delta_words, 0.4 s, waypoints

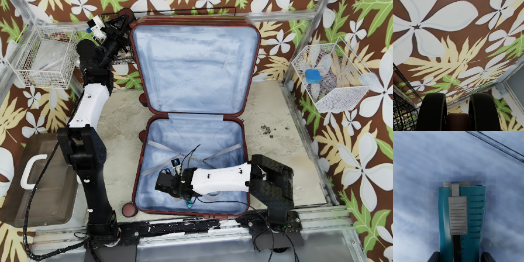R -65 847 257, -12 95 30, 93 0 36, 30. L -243 415 709, 54 -37 75, -2 -90 -43, 46. Camera 888, -1 85 53, 100 2 0

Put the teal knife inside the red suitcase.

R right 0 tipaway 0 close 4 L right 0 close 44
